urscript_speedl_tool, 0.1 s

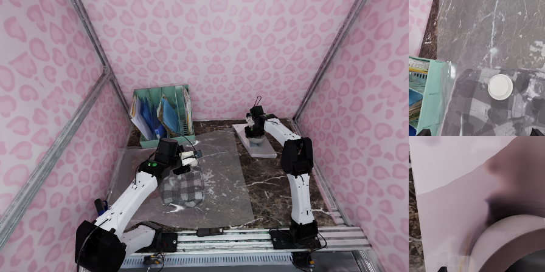R 269 804 676, -8 92 39, 98 0 19, 38. L -95 677 434, 35 69 63, 30 55 -78, 72. Camera 873, -1 77 64, 100 1 0

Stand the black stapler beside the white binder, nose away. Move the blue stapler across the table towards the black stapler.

speedl(in_tool([0.043, -0.007, -0.128, 0.00, -0.03, 0.00]), a=5) # right
rq_move(148) # right
speedl(in_tool([-0.124, -0.017, -0.064, 0.15, -0.24, -0.55]), a=5) # left
rq_move(76) # left
